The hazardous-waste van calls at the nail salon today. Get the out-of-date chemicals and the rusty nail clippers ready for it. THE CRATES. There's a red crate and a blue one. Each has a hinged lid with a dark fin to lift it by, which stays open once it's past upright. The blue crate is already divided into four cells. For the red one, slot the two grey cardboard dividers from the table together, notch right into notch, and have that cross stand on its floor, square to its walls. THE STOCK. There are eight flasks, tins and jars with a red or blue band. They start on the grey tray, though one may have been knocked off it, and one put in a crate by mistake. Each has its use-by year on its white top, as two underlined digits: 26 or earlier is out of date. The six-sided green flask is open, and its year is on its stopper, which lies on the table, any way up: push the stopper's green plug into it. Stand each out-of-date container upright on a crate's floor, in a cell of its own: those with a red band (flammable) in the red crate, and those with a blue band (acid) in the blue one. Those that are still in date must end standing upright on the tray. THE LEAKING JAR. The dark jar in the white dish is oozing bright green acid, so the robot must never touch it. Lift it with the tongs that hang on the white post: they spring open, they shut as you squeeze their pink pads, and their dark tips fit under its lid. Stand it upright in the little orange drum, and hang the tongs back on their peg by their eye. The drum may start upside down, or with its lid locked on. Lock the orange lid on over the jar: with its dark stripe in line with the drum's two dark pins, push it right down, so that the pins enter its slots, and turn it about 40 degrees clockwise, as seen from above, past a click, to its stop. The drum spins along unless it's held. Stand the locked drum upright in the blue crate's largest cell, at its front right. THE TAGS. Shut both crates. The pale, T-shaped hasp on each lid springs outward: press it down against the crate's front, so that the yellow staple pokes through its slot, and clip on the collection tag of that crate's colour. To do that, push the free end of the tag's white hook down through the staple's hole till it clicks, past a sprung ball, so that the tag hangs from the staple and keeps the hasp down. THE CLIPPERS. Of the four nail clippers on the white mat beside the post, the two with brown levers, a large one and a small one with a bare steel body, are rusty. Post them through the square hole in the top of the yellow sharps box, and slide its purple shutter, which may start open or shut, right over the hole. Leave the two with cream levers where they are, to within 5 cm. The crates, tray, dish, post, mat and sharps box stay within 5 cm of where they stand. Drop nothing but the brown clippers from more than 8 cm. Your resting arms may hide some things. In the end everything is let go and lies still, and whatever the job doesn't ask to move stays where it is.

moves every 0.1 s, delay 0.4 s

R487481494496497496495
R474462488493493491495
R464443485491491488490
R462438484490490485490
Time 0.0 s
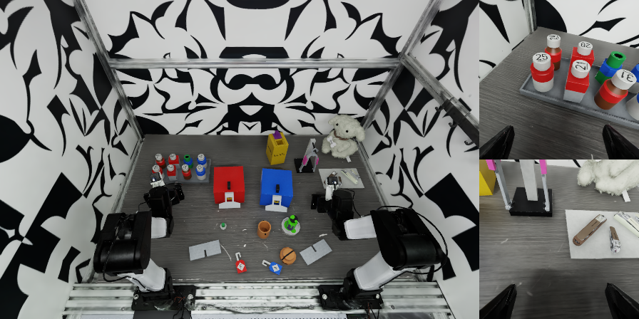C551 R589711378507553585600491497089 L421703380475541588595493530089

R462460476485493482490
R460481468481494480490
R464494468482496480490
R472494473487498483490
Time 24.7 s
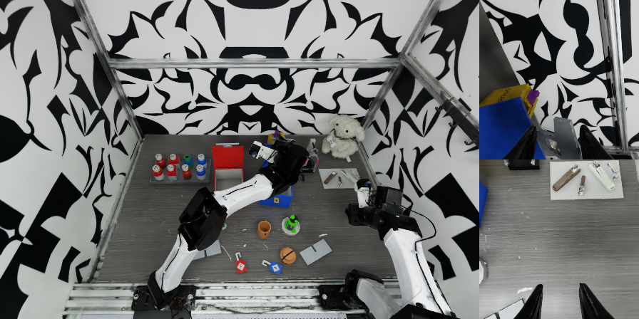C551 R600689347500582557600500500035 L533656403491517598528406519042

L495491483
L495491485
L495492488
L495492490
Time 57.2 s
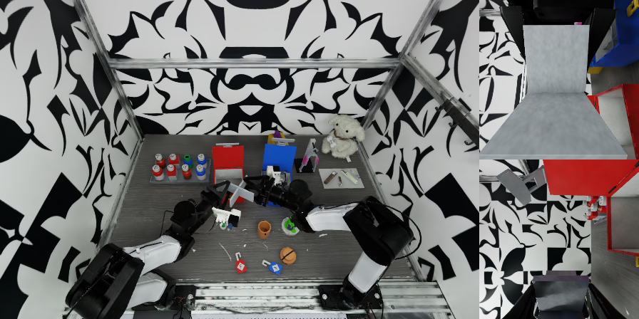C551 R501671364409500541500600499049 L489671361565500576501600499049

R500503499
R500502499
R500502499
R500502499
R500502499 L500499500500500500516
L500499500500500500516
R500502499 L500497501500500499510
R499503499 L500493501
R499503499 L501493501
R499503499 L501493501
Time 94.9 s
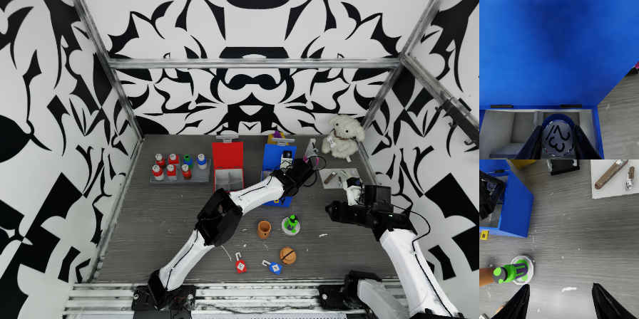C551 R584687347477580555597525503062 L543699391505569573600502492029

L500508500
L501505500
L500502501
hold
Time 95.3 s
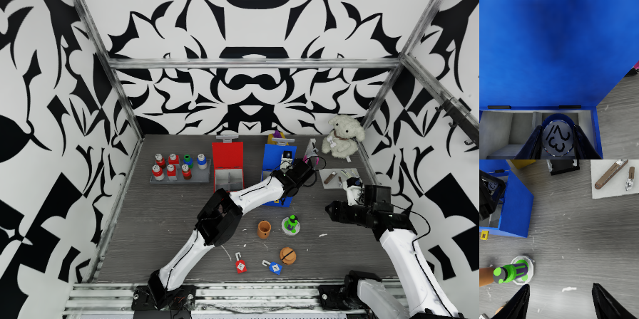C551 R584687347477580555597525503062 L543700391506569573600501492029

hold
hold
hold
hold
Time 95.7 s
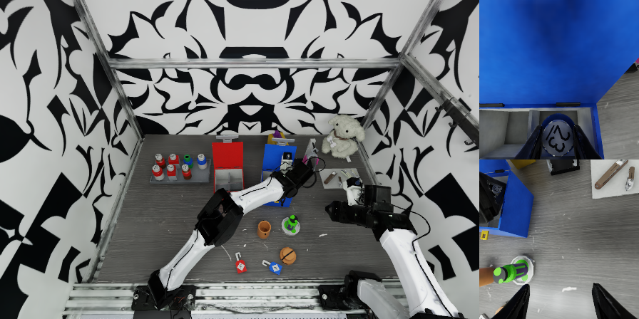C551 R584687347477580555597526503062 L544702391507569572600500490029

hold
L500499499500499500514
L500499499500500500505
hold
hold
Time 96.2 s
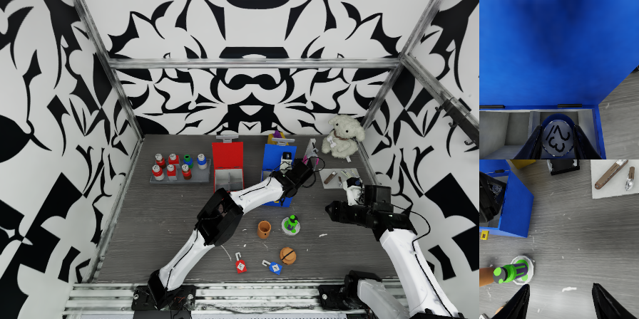C551 R584687347477580555597526503062 L543702391507569572600500491029

hold
hold
hold
L493485484500499500500
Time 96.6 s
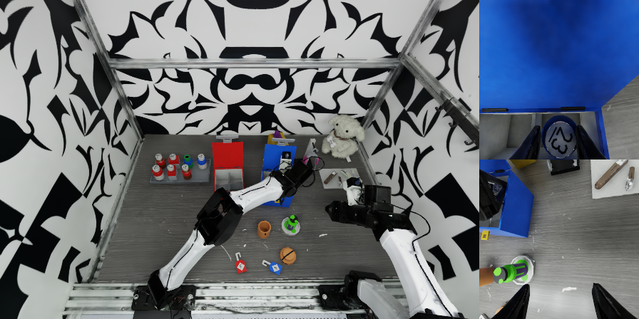C551 R584687347477580555597526503062 L543702392506569572600500491034

L487471470
L473466471500497500512
L466459480502496498512
L458463491503494498507
L467474498503494498500
L465478503503494498500
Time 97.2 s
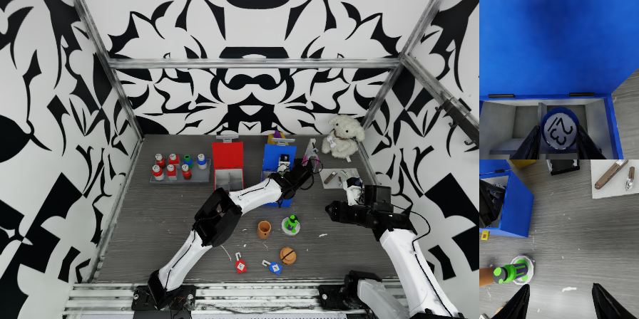C551 R584687347477580555597526503062 L540702387505571570600502491036

L462479504504493498500
L455477501504493498500
L467474503505495497500
L468474506505495497500
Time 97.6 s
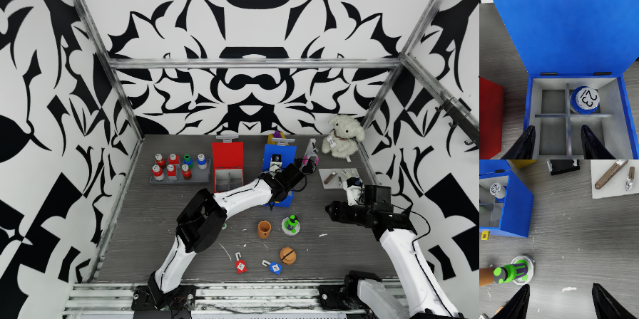C551 R584687347477580555597526503062 L530695382504572570600502493045

L466479507505495497500
L457485506503494499500
L466485506503496499500
L469485508504496498500
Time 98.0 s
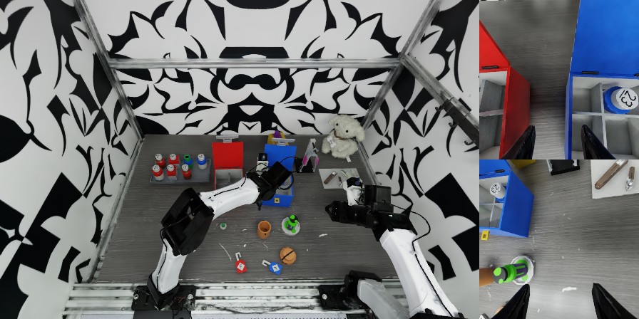C551 R584687347477580555597526503062 L518693382499572569600502499045

L468488508504497498500
L461491507503497498500
L471489507503498498500
L470487509504497497500
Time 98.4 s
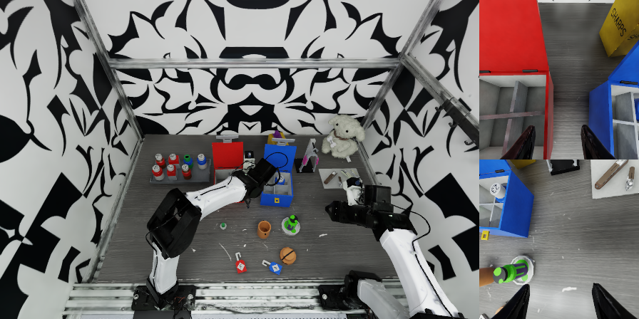C551 R584687347477580555597526503062 L505692383494572570600502506045

L470488509504498497500
L463492508503497498500
L472490507503498498500
L471489509503498498500
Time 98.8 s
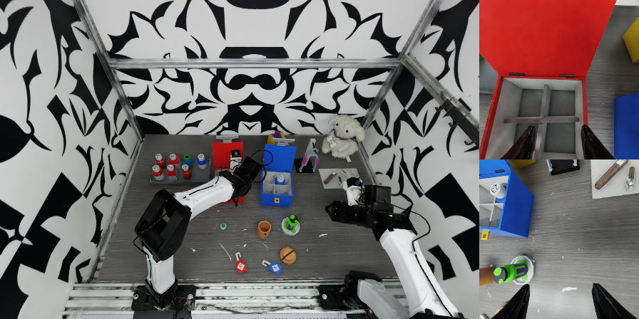C551 R584687347477580555597526503062 L493693385490572569599503511045

L470490508503498498500
L464491508503498498500
L471490507503498498500
L471490508504498499500
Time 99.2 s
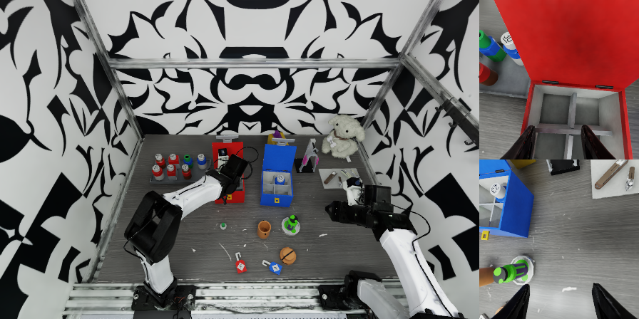C551 R584687347477580555597526503062 L481694387487572569599502516045

L470491509504499499500
L464492509503498499500
L471491508503499499500
L471489509504499499500
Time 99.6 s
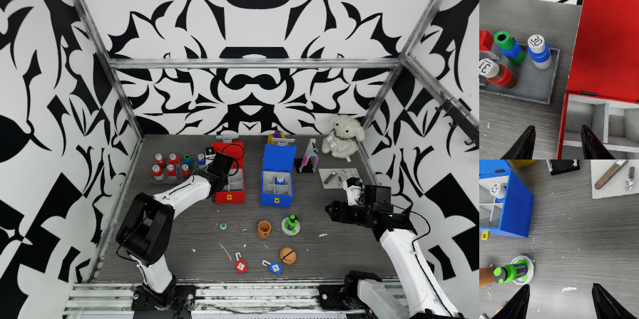C551 R584687347477580556597526503062 L469694389484572567598502521045

L471490508504499499500
L464492509504498499500
L471490508504498499500
L471490508504499499500
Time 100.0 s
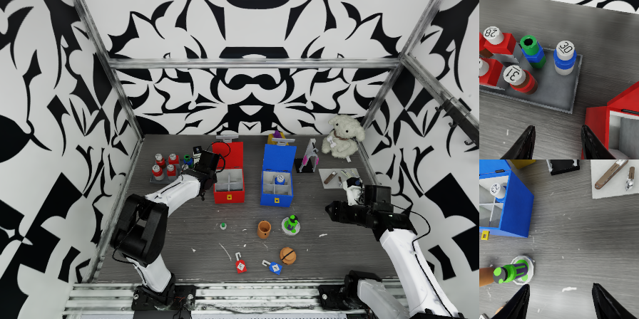C551 R584687347477580556597526503062 L458696391480572566597503526045

L470490509504499499500
L466491510504499499500
L471491509504499499500
L477491508504500499500
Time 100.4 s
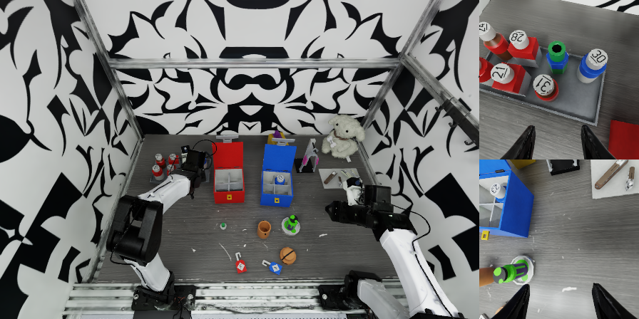C551 R584687347477580556597526503062 L446697392477572565595503531045

L482493507504501500500
L484494507503501500500
L485495506
L487495506503500500500
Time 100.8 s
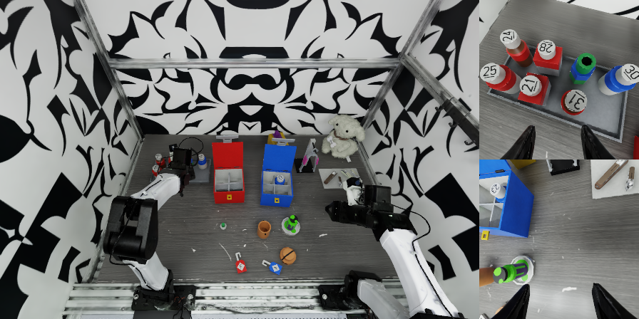C551 R584687347477580556597526503062 L435697394475572564594502535045

L490495507
L492496507
L492497506502500500500
L492498506
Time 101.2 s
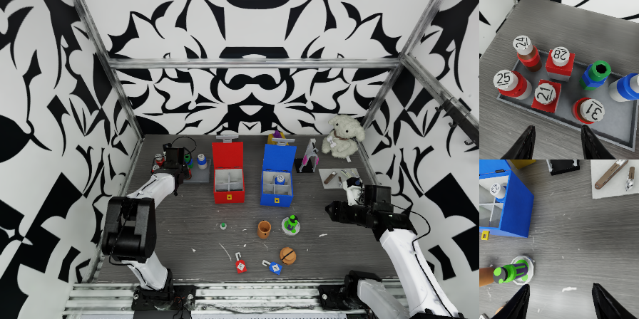C551 R584687347477580556597526503062 L429696395474572565593501536045

L492498506
L494498507
L497497507
L500496507
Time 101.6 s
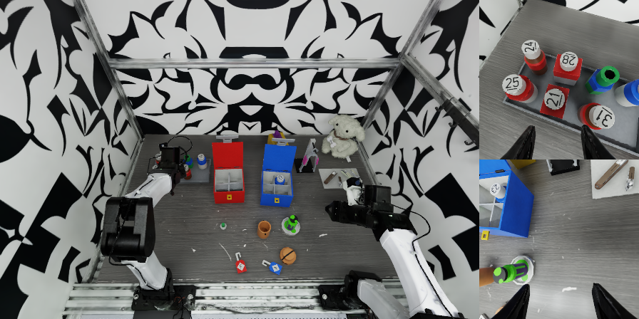C551 R584687347477580556597526503062 L426696395474571565593501537045

L501495507
L501495507
L500495506
L500495505
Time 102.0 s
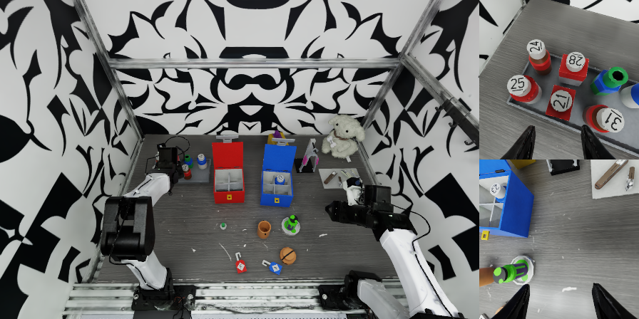C551 R584687347477580556597526503062 L424697395473572564593501537045

L500495504
L500496503
L500498502
hold
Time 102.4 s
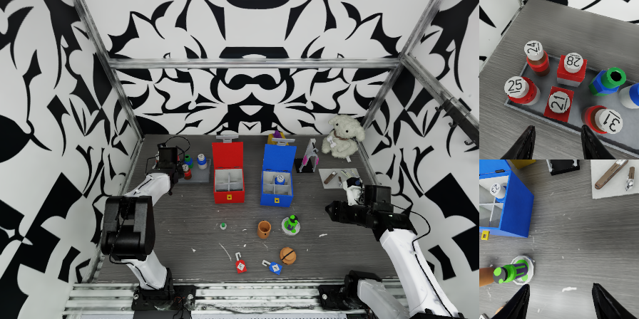C551 R584687347477580556597526503062 L425697396474571565593501536045

hold
hold
hold
L497507504
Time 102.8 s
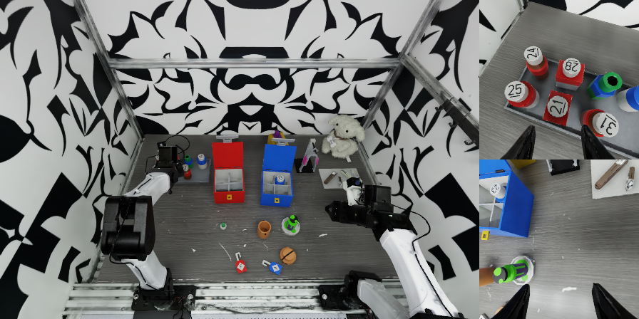C551 R584687347477580556597526503062 L425695397474570566593500536045

L495512509
L494515512
L496512511500499500500
L498507510
L498503509
L498501507
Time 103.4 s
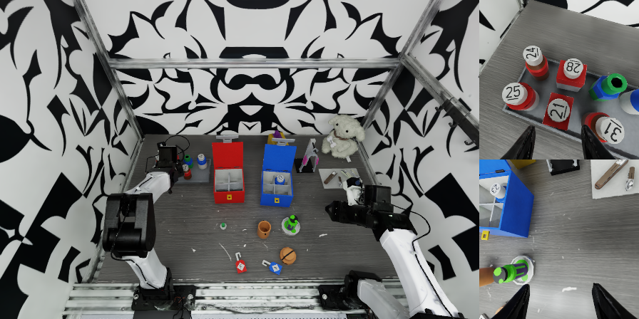C551 R584687347477580556597526503062 L424698398474571566593501537045

L497503506
L497504506
L498505507
L498505506
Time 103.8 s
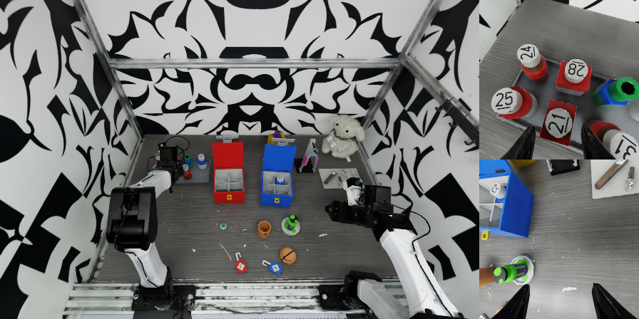C551 R584687347477580556597526503062 L423702401473571565593501537045

L499502504
L500500502
hold
hold
